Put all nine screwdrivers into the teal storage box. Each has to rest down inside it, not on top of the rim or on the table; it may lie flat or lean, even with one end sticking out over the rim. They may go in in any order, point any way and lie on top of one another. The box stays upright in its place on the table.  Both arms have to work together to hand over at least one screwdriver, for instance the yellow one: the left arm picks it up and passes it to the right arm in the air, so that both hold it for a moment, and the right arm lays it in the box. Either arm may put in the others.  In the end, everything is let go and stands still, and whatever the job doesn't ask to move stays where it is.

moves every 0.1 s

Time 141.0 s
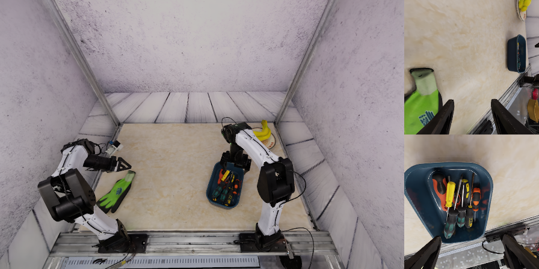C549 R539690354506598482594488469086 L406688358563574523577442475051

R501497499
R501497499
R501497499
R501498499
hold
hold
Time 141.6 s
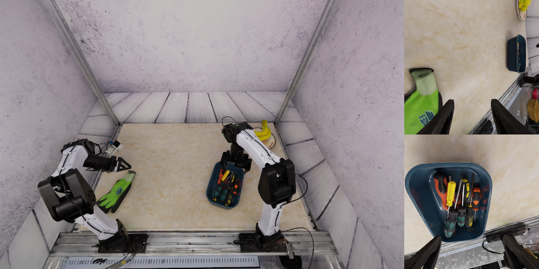C549 R539689354506598483594489469086 L406688358563574523577442475051

R500502499
hold
hold
hold
hold
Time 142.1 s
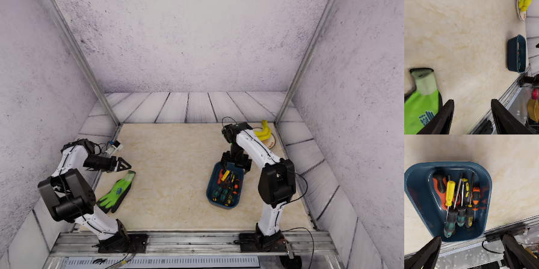C549 R539689354506598483594489469086 L406688358563574523577442475051

hold
hold
hold
hold
hold
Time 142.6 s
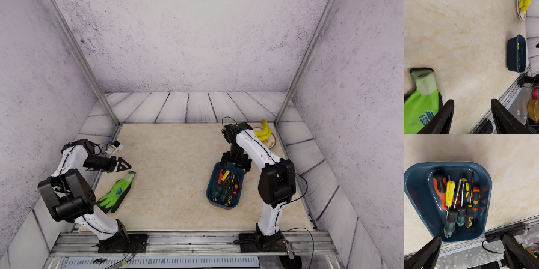C549 R539689353506598483594489469086 L406688358563574523577442475051

hold
hold
hold
hold
hold
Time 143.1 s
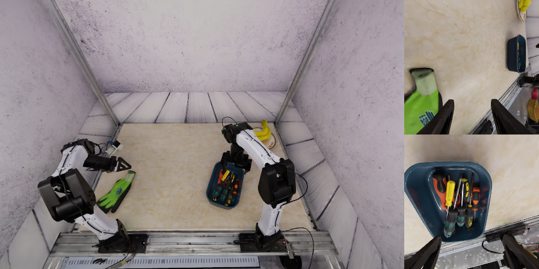C549 R539689353506598483594489469086 L406688358563574523577442475051

done
